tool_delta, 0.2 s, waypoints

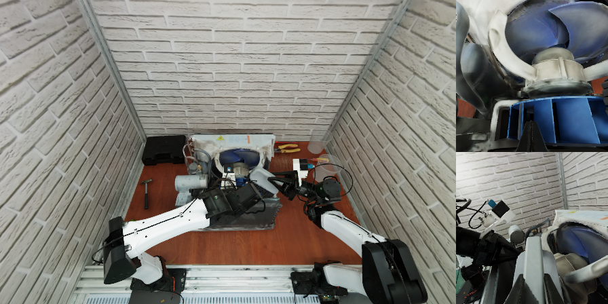R 170 569 377, -95 -14 29, 26 23 94, 16. L 10 616 361, -1 59 81, 100 0 2, 0. Camera 861, 1 75 66, 100 -2 0

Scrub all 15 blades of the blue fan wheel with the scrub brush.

R505494501504499498484 L511497502505508499500
